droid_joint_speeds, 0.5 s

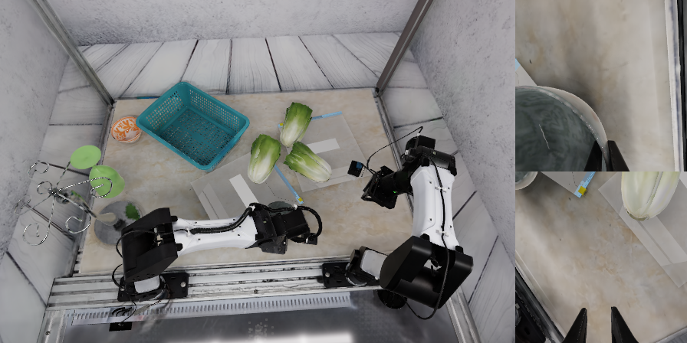R joints -24 72 61 -79 -20 -85, 201 -336 164, 16 29 -94, 87 -49 0, 23. L joints -76 107 72 -38 -8 27, 121 -81 64, 22 -24 -95, -95 16 -26, 4. Camera -96 2 912, 46 -3 -89, -6 -100 0

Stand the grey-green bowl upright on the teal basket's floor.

[0.00, 0.00, 0.00, 0.00, 0.00, 0.00, 0.75, 0.27, -0.12, 0.39, -0.47, 0.06, 0.15, 1.00]
